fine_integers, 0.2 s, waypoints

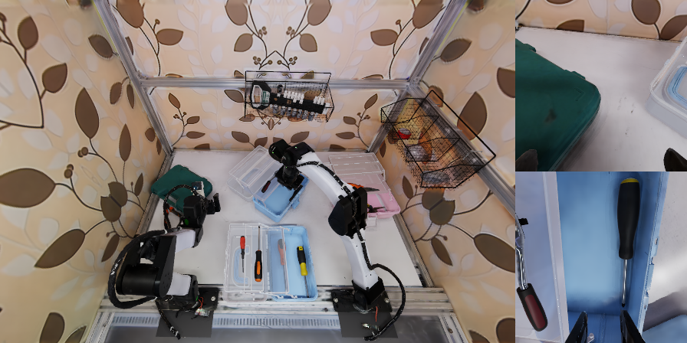R 404 -60 134, 16 0 -99, -59 -80 -9, 21. L 374 292 95, 91 -1 -41, 3 -100 9, 93. Camera -130 60 882, 64 1 -77, 1 -100 0
40398,-5970,13410,-29254,9790,-2389,2142,37372,29174,9513,25833,1223,16741,9300

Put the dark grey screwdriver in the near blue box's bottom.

39573,-6677,8938,-30115,10160,-1302,2133,37391,29193,9555,25827,1219,16761,9300
